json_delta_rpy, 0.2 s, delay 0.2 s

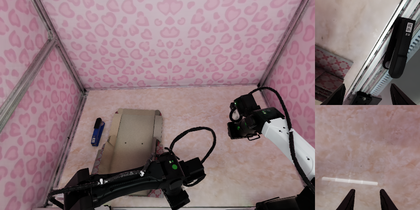R 313 -248 166, 33 2 -94, 8 -100 1, 35. L 78 37 129, -7 -5 -100, -89 -45 8, 66. Camera -100 65 897, 63 2 -78, -3 -100 -5

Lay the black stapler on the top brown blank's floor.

{"right": {"position": {"x": 0.0, "y": 0.1, "z": 0.4}, "grip": 0.41}, "left": {"position": {"x": -11.6, "y": -6.5, "z": -2.4}, "rotation": {"roll": 0.7, "pitch": -0.1, "yaw": -1.9}, "grip": 0.80}}
